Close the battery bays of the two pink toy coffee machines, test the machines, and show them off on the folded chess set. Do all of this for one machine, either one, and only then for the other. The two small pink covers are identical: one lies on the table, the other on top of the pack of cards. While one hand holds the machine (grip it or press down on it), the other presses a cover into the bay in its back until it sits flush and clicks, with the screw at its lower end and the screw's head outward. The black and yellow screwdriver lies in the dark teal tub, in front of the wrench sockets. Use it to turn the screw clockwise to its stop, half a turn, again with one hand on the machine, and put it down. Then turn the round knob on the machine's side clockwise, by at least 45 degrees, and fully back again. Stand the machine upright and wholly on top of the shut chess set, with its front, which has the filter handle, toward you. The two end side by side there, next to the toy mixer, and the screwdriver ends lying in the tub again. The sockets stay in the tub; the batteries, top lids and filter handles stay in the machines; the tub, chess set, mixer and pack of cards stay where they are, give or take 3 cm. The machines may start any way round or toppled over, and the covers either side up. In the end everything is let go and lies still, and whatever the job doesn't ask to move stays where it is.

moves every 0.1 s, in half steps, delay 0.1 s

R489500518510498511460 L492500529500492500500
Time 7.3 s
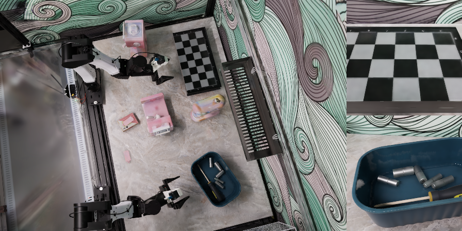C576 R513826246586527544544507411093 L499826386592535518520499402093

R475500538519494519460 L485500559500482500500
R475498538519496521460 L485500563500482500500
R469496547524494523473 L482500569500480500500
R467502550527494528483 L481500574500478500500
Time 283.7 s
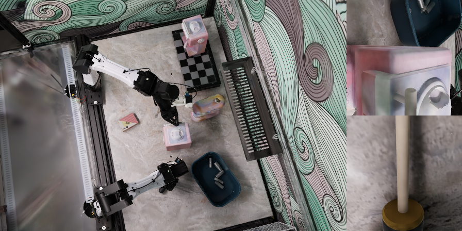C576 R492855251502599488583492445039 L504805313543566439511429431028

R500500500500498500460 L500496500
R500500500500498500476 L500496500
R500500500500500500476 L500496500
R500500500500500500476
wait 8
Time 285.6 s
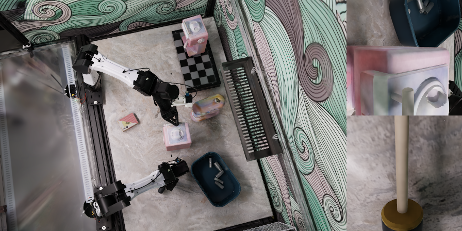C576 R492849251500599487583493445024 L504805313544566439511428431028

R519354489501488492490
R529370477500476490490
R543420465498462490490
R555458463496454488490
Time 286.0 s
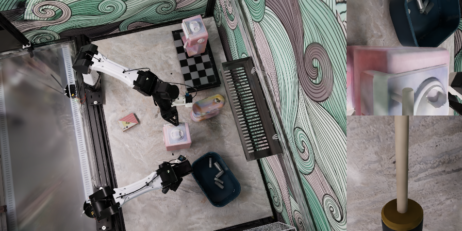C576 R498830251506599489585490449024 L504805313544566439511428431028

R566478470498446486490
R582482479502442484490
R598480491503440481490
R603480498505438483490
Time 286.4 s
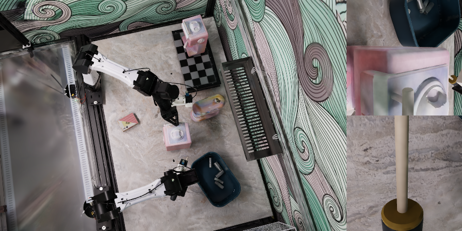C576 R508828244512599491595486472024 L504805313544566439511428431028

R600476507508438485490
R597474511510438484490
R593474512510438486490
R591474512510438488490
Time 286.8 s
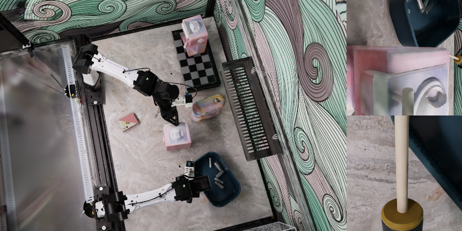C576 R522827243518598499598482497024 L504805313544566439511428431028

R589474513510438488490
R581476512511438490490
R548482513507454495490
R542486512507456495490
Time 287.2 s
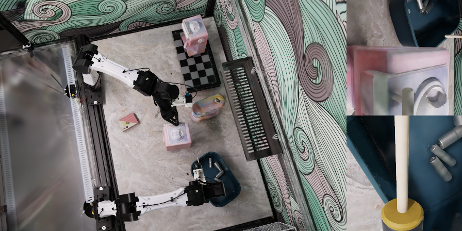C576 R537825244523597508595476521024 L504805313544566439511428431028

R536488511505460495490
R542486508507462493490
R529488504505472495490
R518492501503476495490
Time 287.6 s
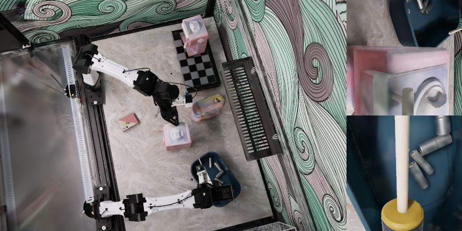C576 R542825244523596513590474535024 L504805313544566439511428431028

R516494502503478495490
R519494503503478493490
R522496501503480493490
R520496501503482493490
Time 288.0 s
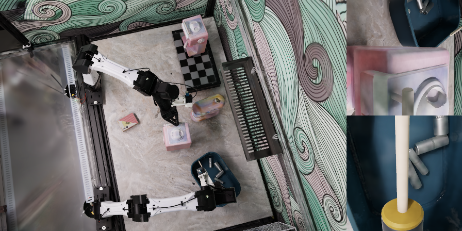C576 R545826243523596516586472544024 L504805313544566439511428431028

R520494501503484493490
R518494501503484493490
R517492504503486493490
R511490504503490495490
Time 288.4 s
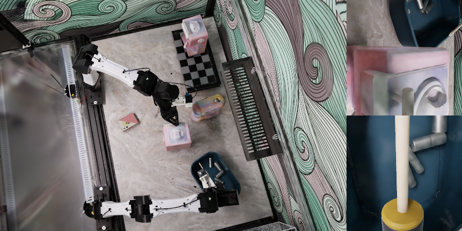C576 R548827242524596518582471549024 L504805313544566439511428431028

R507490505503494495490
R503488508503496495490
R503488506504496497490
R503488506
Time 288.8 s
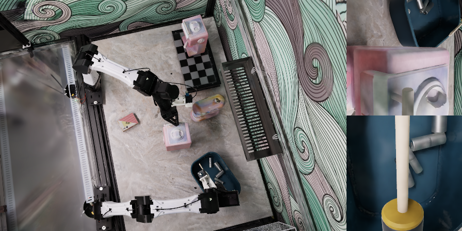C576 R548827242523596518581471550024 L504805313544566439511428431028

R505488505
R503494504
hold
hold
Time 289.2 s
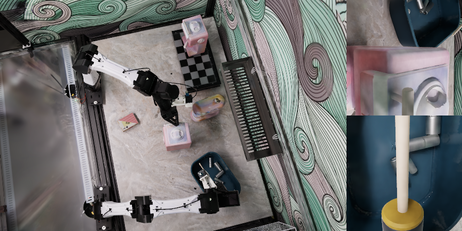C576 R549825243525595520580469551024 L504805313544566439511428431028

hold
hold
R500520500494502503490 L500500500500502500482
R500538500491502505490 L500500500500502500482
R500558500487502508490 L503506495500502500491
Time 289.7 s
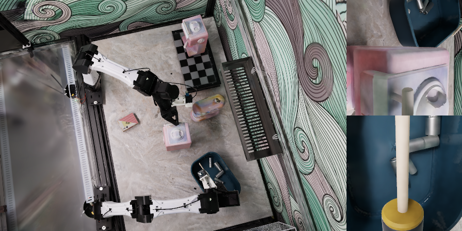C576 R549826243524595520580469551024 L504805313544566438511428431010

R497572496483504511490 L505514491
R498576498481504511490 L505516493
R500572500479504509490 L505516495
R502568502481504507490 L505516495500500500490
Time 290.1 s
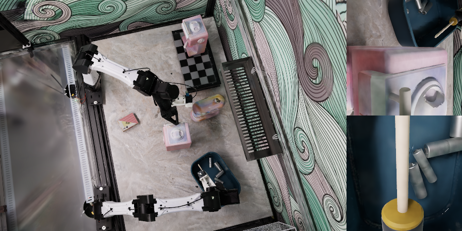C576 R548836242518597514582477552024 L504804313544565438510428431010

R502568498479504507490 L503516495500500500490
R499562496481504507490 L505516495500500500494
R499560496481504507490 L503516495500500500494
R500550498483504505490 L503486495500500500494
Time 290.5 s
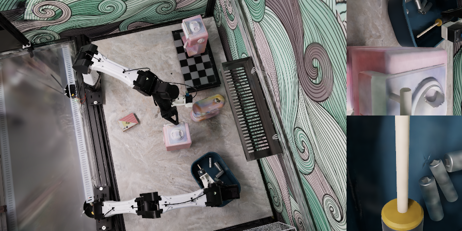C576 R548846242514599507583484554024 L504804312544565438510428431007

R500544498484504504490 L504456497
R502528500488504502490 L504454497
R502524500488504502490 L502434498
R504520499488504500490 L504418497
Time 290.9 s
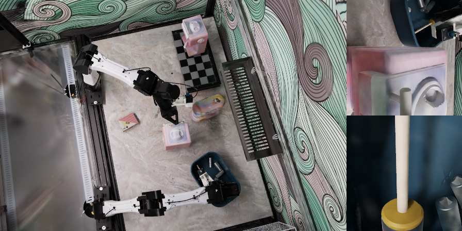C576 R547852241511599502584489554024 L504803313542568440513430430007

R504520499488502500490 L507408495495502493494
R502514502490502500490 L509420493495502491494
R502510502492502499490 L509432493495502491494
R504504501493502497490 L505444495495502495494
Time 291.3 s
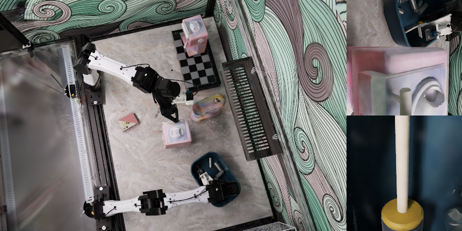C576 R547854241510599500584492554024 L504795313542568440513430430007

R504500501493502497490 L505446495495502495494
R504500501493502497490 L507440495495502491494
L507438495492502489494
L509438495492502489494
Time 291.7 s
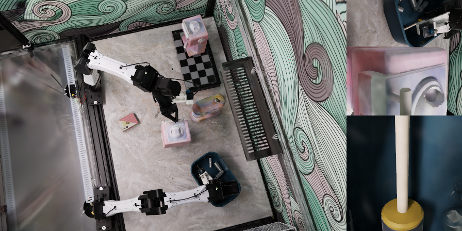C576 R548854241511599498584492554024 L504792313541570441514431429007

L509440495492502489494
L509440493492502489494
L509446493492502489494
L509452495493500491494
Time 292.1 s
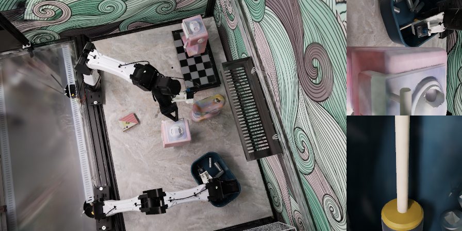C576 R548854242511599497584492553024 L504789313541569441514431429007

L509458495493500491494
L509460495493500491494
L511460492492502489494
L511458492492502489494
